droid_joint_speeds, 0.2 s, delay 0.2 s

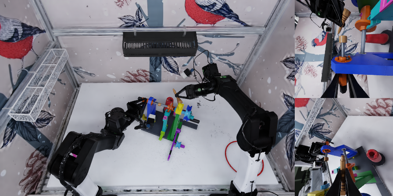R joints 11 114 104 -49 -55 -5, 432 -85 240, 13 87 -48, 59 -46 -66, 10. L joints -21 93 37 59 17 89, 402 82 230, 77 -64 3, 3 -2 -100, 21. Camera -126 71 876, 65 0 -76, -1 -100 0

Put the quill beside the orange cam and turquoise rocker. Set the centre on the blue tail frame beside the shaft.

[0.00, 0.00, 0.00, 0.00, 0.00, 0.00, 0.94, 0.00, 0.00, 0.00, 0.00, 0.00, 0.00, 0.84]
